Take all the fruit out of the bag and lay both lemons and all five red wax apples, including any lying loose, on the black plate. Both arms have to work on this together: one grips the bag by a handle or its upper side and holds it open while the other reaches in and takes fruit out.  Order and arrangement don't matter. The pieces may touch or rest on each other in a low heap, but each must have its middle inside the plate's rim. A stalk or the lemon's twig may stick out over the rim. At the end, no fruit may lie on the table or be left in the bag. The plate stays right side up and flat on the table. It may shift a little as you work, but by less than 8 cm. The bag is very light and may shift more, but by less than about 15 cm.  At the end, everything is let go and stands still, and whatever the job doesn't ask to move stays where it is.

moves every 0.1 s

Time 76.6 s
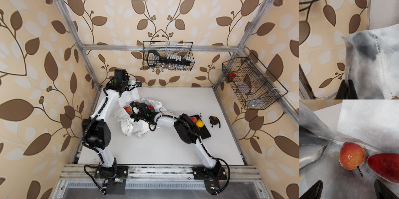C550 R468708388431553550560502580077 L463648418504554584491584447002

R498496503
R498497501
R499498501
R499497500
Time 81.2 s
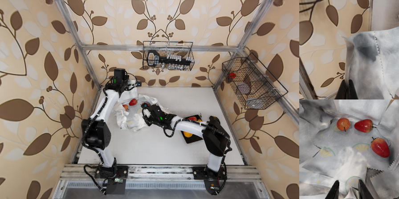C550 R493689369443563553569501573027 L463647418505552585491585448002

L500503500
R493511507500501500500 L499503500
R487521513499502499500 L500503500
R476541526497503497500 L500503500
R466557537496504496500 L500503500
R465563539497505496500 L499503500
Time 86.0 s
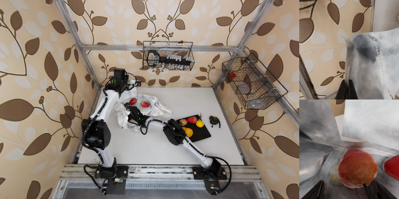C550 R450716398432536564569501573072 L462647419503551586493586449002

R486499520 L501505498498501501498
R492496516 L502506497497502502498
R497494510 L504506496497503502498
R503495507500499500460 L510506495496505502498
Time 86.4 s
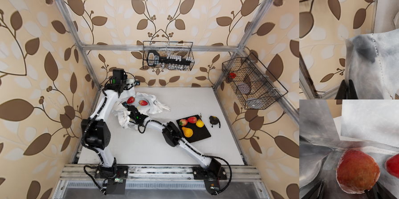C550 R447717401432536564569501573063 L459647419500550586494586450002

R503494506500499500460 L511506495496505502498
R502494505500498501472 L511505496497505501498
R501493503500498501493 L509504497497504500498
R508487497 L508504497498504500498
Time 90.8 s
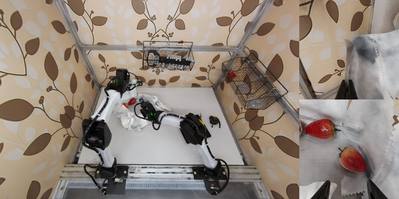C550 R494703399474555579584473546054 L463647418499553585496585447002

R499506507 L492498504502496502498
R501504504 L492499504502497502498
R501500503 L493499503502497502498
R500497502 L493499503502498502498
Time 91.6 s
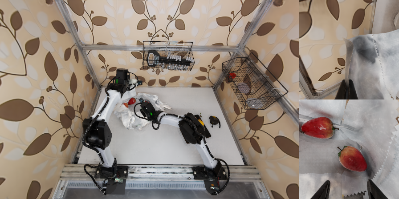C550 R494705400475554580584472546054 L462647418497552586497586448002

L499498501
hold
hold
hold
R501503506500498498525
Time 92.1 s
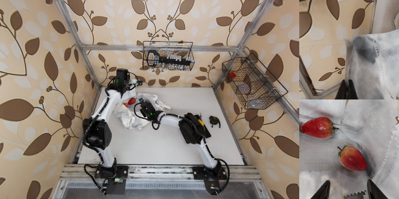C550 R494705400475554580584472546054 L462647418497551586497586449002

R501506512501497497525
R501508518501496495514
R501510519501496495500
R497511519501495496500
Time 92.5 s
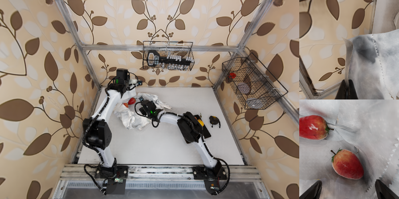C550 R495707406476554581583468546079 L462647418497551586497586449002

R495512518500495496500
R492514519500496498500
R492516521499497498500
R494517519499498498500
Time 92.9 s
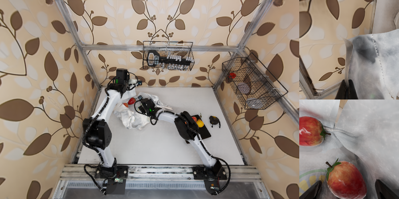C550 R492710414475552581581466547079 L462647419496551586496586449002

R496517516498498498500
R499514508497498498500
R501509505497498498500 L502499499
R502504502 L502499499
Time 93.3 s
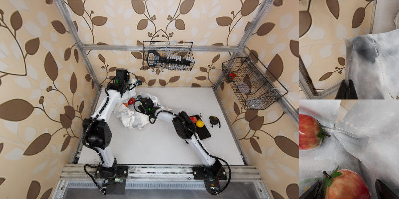C550 R490713417474553581580465548079 L461647419496551586496586449002

R503504501 L502499499
R504504501499500499460 L502498499
R504504501499500499460 L501499499
R503504500499500499465 L501499499
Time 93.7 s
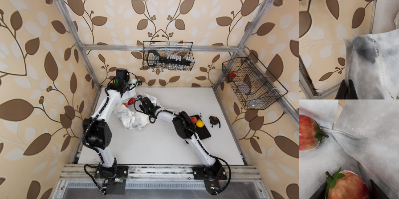C550 R491713417474553581580465548057 L461647419496551586496586449002

R502504498498499499470
R503496489498499499472
R505487481498499499472
R510473464497499500472
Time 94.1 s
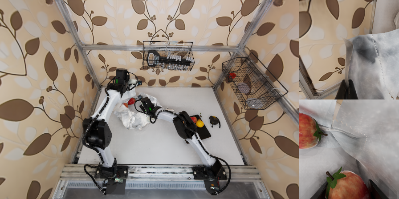C550 R493713416474554580580465549056 L461647419496551586496586449002

R515459452496500500490
R512449439493501505490
R507440434492502510490
R507443433490503512490
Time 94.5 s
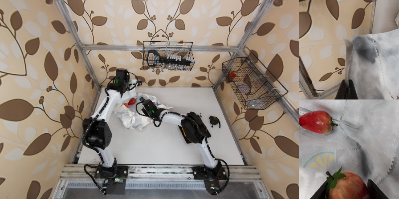C550 R497702398473560575580470552055 L462647419497551586496586448002

R508450435489503512490
R508465447489503510490
R508478457490503508490
R506489473492502505490
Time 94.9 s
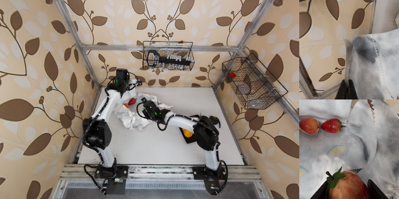C550 R498691385469563572583480553055 L462647419497552586496586448002

R505495482494501503490
R503494488497501503490
R502491490499501503490
R501490491
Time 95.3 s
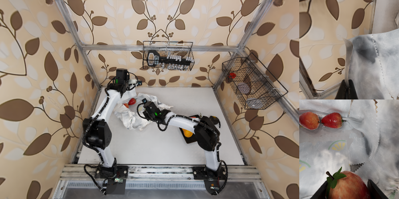C550 R500693383470566569583483552055 L462647419497552586496586448002

R500488492
R499488493
R499490495
R500496498
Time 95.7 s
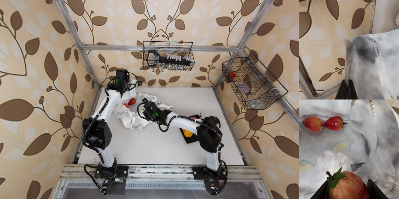C550 R499689381469565569584485552055 L462647419497552586496586448002

hold
R501503500
R500503500
R500502501
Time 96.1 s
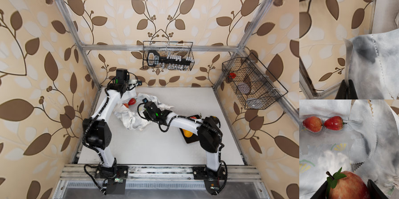C550 R500689381469565569584485552055 L462647418497552586496586448002

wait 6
R512501497499503500490
R524501493498507500490
R547500485496513502490
R563492481496519504490
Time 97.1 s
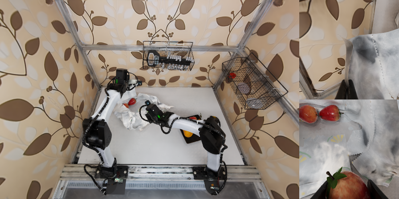C550 R507693376473569568586486548055 L462647418497552586496586448002

R575486480496524506490
R580486482497527506490
R582492481496528505490 L503499491
R584499480494528504490 L506498481
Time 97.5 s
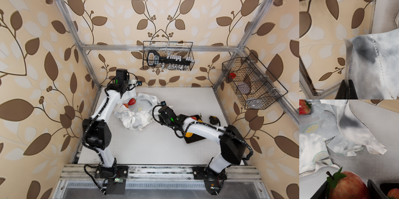C550 R528689371484570570595492529055 L461647418497551586496586448002

R585502480493528504490 L509497472
R585504481493527503490 L512496470
R585505481493527503490 L514494472501500501498
R584507480493526503490 L517491475502500503498
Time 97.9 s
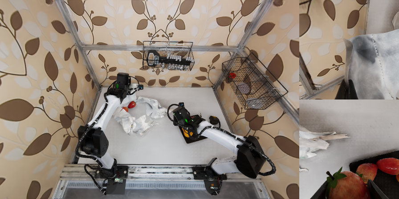C550 R554688366500574568600498502055 L464647408496552585497585447002

R583509479492526503490 L520487479503501505498
R581511478491525503490 L521483483504502507498
R561531481492519503490 L521479485505502508498
R542551484493512502490 L520476487506501509498
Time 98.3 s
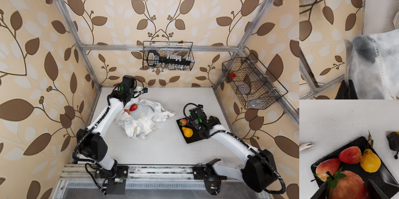C550 R583693360518578560596500471055 L471646401493552585493585447002

R519558489495505501490 L519473489507501509498
R504549499 L519470491508501509498
R496531509503500503490 L518467492509502509498
R496523511505500503490 L518465493509502509498
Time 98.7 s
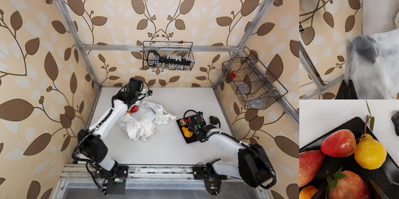C550 R586708358519580557595500469055 L478645396489551585486584448002

R498518504502500502514 L518462495510502508498
R500514498499499501511 L518460496511502508498
R501512494496499500510 L518458498513501507498
R502511493496499499500 L519457500514500506498
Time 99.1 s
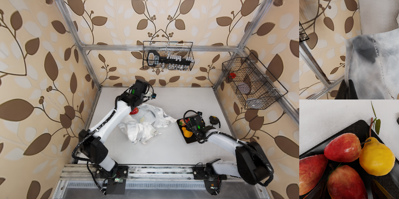C550 R585709360518578560595503469066 L483643392487550585476582448002

R501498490496500499500 L520456502515500505498
R500485487496500499500 L520456503515500504498
R500466483496500499500 L519457503514499503498
R498449483 L518458503514499503498
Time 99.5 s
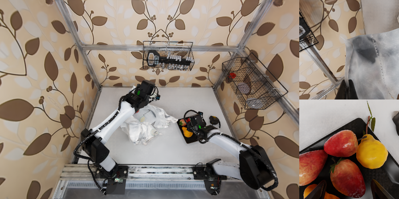C550 R585704357517579558595502469066 L489639390484546587470582451002

R497449486 L513461505513499501498
R500459485497501498500 L507465507512499500498
R504481485495502497500 L504467509511499498498
R506493488495502497500 L504467509511500497498
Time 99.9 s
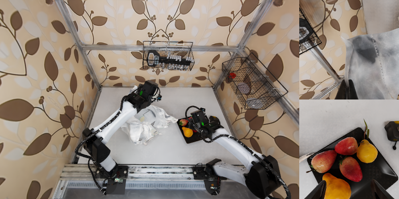C550 R583692355516580558595503470066 L490638389482545588467581452002

R506496493498502497500 L505468509511500496498
R504494497 L506467509511500496498
R503493499 L506470508511500496498
R502492500 L505477507509500496498
